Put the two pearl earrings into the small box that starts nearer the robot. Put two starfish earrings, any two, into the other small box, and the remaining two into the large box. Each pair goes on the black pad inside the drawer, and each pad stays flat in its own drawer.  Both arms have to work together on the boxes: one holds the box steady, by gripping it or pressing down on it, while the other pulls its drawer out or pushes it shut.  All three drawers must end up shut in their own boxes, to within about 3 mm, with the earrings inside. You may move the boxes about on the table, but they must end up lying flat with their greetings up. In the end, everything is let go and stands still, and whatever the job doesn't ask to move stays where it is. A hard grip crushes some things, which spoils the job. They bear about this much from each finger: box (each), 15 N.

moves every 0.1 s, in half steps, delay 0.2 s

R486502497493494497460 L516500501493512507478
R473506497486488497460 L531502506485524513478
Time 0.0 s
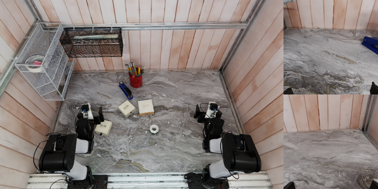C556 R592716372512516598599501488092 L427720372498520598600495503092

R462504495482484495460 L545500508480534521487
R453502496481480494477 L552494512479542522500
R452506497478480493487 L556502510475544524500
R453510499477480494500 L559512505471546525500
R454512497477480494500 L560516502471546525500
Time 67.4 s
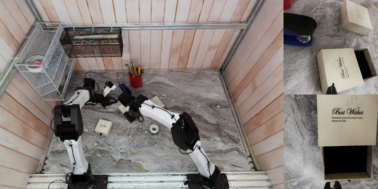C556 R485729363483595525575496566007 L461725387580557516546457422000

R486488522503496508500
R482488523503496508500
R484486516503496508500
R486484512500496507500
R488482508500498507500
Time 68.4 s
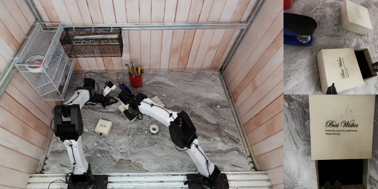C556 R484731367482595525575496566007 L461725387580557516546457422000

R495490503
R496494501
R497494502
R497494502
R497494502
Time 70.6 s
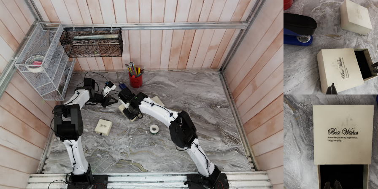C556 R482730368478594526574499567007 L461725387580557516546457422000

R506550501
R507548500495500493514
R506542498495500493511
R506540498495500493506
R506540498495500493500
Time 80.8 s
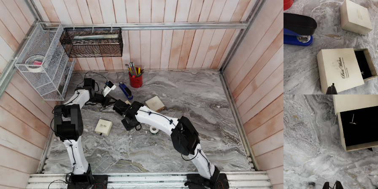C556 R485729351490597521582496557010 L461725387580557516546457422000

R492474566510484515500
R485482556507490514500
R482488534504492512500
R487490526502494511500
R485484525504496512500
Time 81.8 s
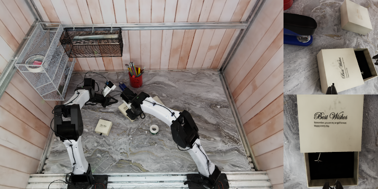C556 R488731368485596525574495567010 L461725387580557516546457422000

R486482522504498512500
R487478516504498512500
R486476512504498512500
R484474509504498512500
R483474507502498513500
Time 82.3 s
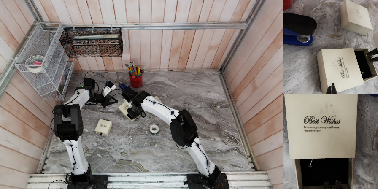C556 R489732370485596524574495567010 L461725387580557516546457422000

R483474507502500513500
R483474507504500512500
R486474507502500511500
R490476507503500508500
R493480505502500506500
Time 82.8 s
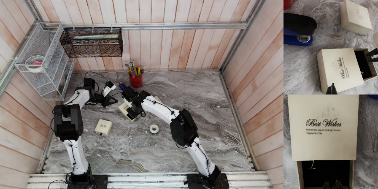C556 R488732371483595524574497567010 L461725387580557516546457422000

R498488501
R502492499
R500490500
R500492500
R502492499
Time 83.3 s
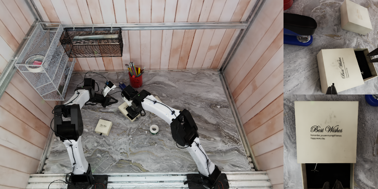C556 R487730371480595524574498567010 L461725387580557516546457422000

R502492499
R502492499
R502492499
R502492499
R502494499
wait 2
R502504499
R502504499
R502504499
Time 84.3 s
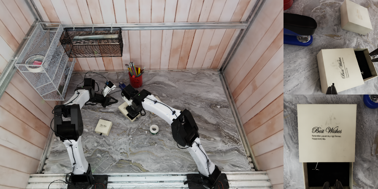C556 R487729372479595525574499567010 L461725387580557516546457422000

R502504499
R501522502
R500540507
R500550507
R500552507
R497548507
R496546505
R496540505499500498514
R499538503499500498508
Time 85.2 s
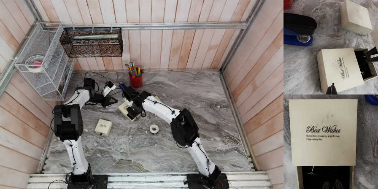C556 R487733372479594525574499567010 L461725387580557516546457422000

R499536503
R500536500
R500532500
R502532499
R502532499
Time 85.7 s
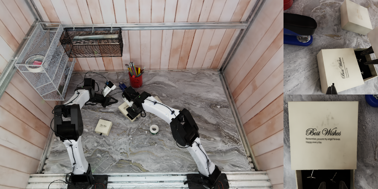C556 R487733373478594526574499567018 L461725387580557516546457422000

R505498497 L515504494
R508462494 L529508490
R511436485503500501508 L542510483
R512418479507500507508 L550504485
R522432461520500518500 L546496493507498503500
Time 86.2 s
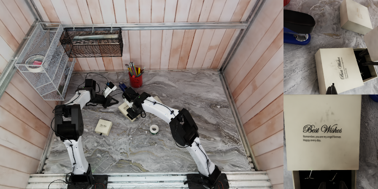C556 R487735372479595525574498567019 L463728385581557515546455424000

R525442451533500531500 L539494500511496502500
R516456457545500540500 L522502507511494502500
R492456474553500548500 L508514509511494502500
R470470502548502545500 L499520513511496505500
R464478518537502535500 L496522512511496505500
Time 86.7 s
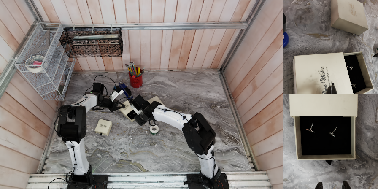C556 R498734360474591531574498567025 L472732381581557512545453424000

R460474530529504528500 L496520512508498504500
R468476527522504521500 L491530504501496509500
R476486519515502514500 L487534502498496511500
R481494511510502510500 L486540497495494513500
R486502507507502507500 L485544496493494515500
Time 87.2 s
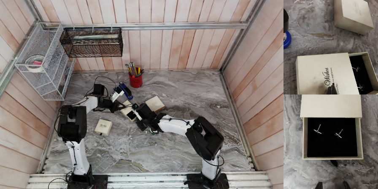C556 R496736359462581544574498567025 L472734382580557515546456423000

R488508504505502504500 L484548494491494516500
R491512501 L481554494491494518500
R489510502 L479558490489492520500
R491508501 L476562490486492522500
R491504501 L476562490488492521500
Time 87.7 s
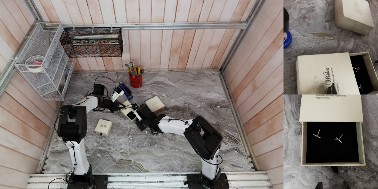C556 R495738360460579546574499567025 L472734382580558515546456423000

R491500501 L476562490488492521500
R491496501 L477562492488492521500
R491494501 L479562490488492521500
R493496500 L479562490488492521500
R493496500 L476562490488492521500
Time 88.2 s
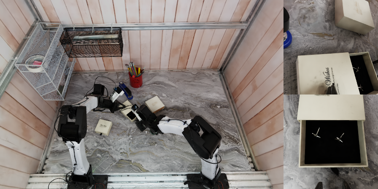C556 R494739361460579547574499567025 L472734382580558515546456423000

R493496500 L476562490488492521500
R496498501 L476562490488492521500
L479562490488494521500
L476562490488494521500
L477562492488492521500
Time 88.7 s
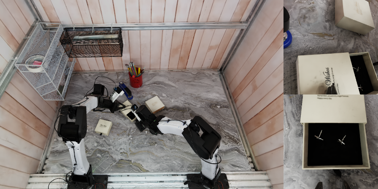C556 R494739361459578548575498567025 L472734382580558515547455424000

R496502505 L472572488485492525500
R491506508 L469584483482490530500
R489508512 L469584483482490530500
R485504517 L468582486483490529500
R473490531 L468582486483490529500
R464484539 L468582486483490529500
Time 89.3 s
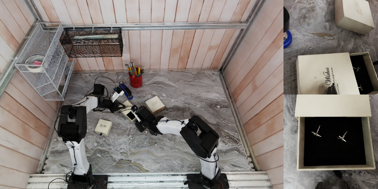C556 R494742361461579547575498566025 L472734382580558515547455424000

R460484545 L468582486483490529500
R464486542 L467582484483490529500
R465486541 L468582486483490529500
R465484541 L468582486483490529500
R471484535 L467582484483490529500
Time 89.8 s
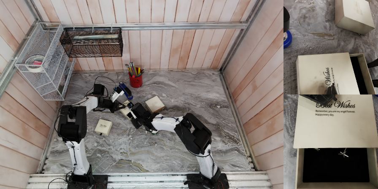C556 R487742367460578548575498566025 L472734382580558515547455424000

R476484531 L468582486483492529500
R481486528 L468582486483492529500
R481486528 L470582484483492529500
R486486522 L470582484483492529500
R491486516 L467582484483492529500
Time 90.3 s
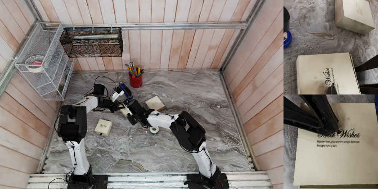C556 R482742372460578548575498566025 L472734382580558515547455424000

R495486513 L467582484483490529500
R495486513 L467582484483490529500
R494486512 L470582484483492529500
R494486512 L470582484483492529500
R499482506 L469582483483492529500
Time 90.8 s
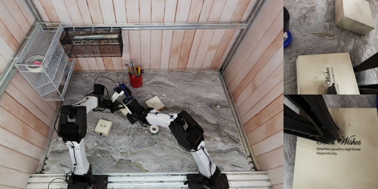C556 R481742373461579546575498567025 L472734382580558515547455424000

R504480499505500504500 L467582484483492529500
R511472495505500504500 L467582484483490529500
R516466489505500504500 L470582484483492529500
R522454482503500505500 L470582484483492529500
R522448475 L470582484483492529500
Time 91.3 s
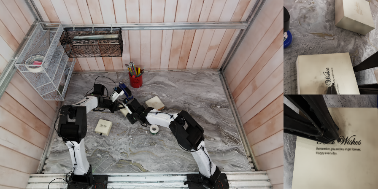C556 R481742373460580546574498567025 L472734382580558515547455424000

R519452475 L467582484483490529500
R519464475 L467582484483490529500
R521476471 L467582484483492529500
R523484470 L470582484483492529500
R524482469 L470582484483492529500
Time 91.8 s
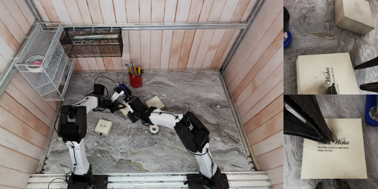C556 R483735372458577549574499567025 L472734382580558515547455424000

R523480467 L470582484483492529500
R523480467 L467582484483490529500
R522486468497500495500 L467582484483490529500
R519492472497500495500 L467582484483492529500
R521498474494500495500 L470582484483492529500
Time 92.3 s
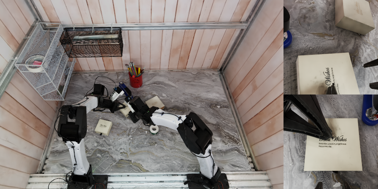C556 R484732371457576549574499567025 L472734382580558515547455424000

R520498476494500495500 L470582484483492529500
R517498476494500495500 L470582484483492529500
R516496474497500495500 L467582484483490529500
R512496479 L467582484483490529500
R511498488 L467582484483492529500
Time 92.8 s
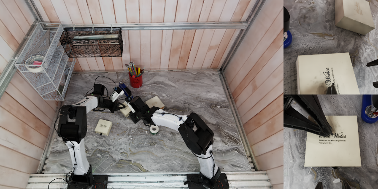C556 R486732370458577548574499567025 L472734382580558515547455424000

R503500493 L470582484483492529500
R501504494 L470582484483492529500
R501504497 L470582484483492529500
L467582484483490529500
L467582484483490529500
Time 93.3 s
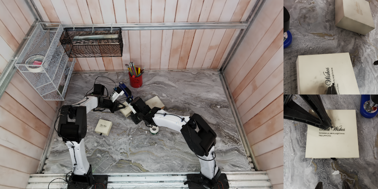C556 R487731368459578548574498567025 L472734382580558515547455424000

L467582484483492529500
R498476501 L483546493493496517500
R499454498 L497508502502500503500
R494448470 L498488504504500502500
R482444446 L499468506506500501500
R480456436502502503500 L501458504
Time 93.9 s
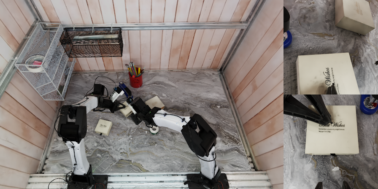C556 R488730367461579547575498566025 L472734382580558515547455424000

R487482424 L498442504506500501540
R495502423496506498500 L495428503508498502540
R499508425498508497500 L493422505509498503540
R495500423499508498500 L485436493505492511540
R493492422500510500500 L474452484502484520540
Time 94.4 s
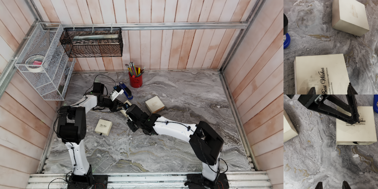C556 R484723352459578547574498568025 L472729381580558514547454424042

R493490427501510502500 L469468476498478526527
R496494427501510502500 L463482467496474529510
R496500427500510500500 L457492466493472532500
R498502431501512497500 L456498467493472532500
R497512432501510497500 L452496463492470535500
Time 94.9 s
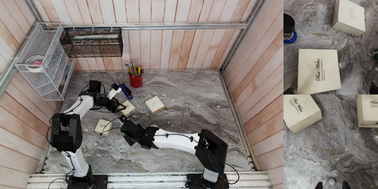C556 R481722334459578548574498567025 L468721378572566522558460429091

R499522432502510499500 L446494457491466540500
R500534437502510499500 L440492452491462543500
R498538441502510499500 L437492451490460546500
R496524469501508502500 L433496449489458547500
R497516492501508502500 L432498447489458547500
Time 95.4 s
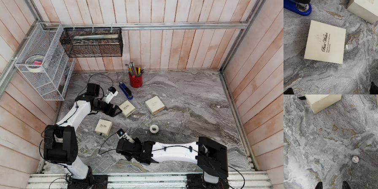C556 R479725317460578548575497566025 L460719369553580528576470443091

R500514510503508501500 L428502445489456547500
R499512513503506501500 L428504445489456547500
R501512512 L429516447491464540500
R500514510 L435526452494472531500
R500512510 L443530459496480522500
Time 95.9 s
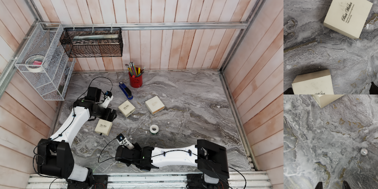C556 R479726313460578548576499565025 L451717359525592531592488462091

R500512507 L456526472500486517500
R501510504 L465520485504490512500
R501506502 L468516493506492508500
L473510499509494506500
L476506504511496505500
